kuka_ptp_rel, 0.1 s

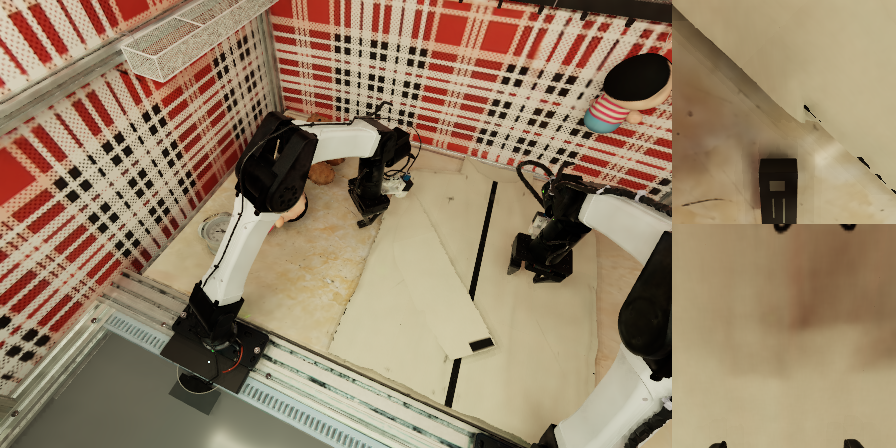R joints 10 112 83 -60 0 9, 362 -243 62, 0 0 -100, 0 -100 0, 51. L joints -23 129 104 -65 -1 21, 398 135 42, -1 1 -100, -70 -72 0, 43. Camera -116 -7 700, 55 24 -80, 40 -92 0

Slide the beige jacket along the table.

R: PTP_REL {A1 0.02, A2 0.26, A3 -0.86, A4 1.10, A5 -0.01, A6 0.02}
R: GRIP(49.9)
L: PTP_REL {A1 0.00, A2 0.25, A3 -0.73, A4 1.02, A5 -0.01, A6 -0.01}
L: GRIP(41.7)
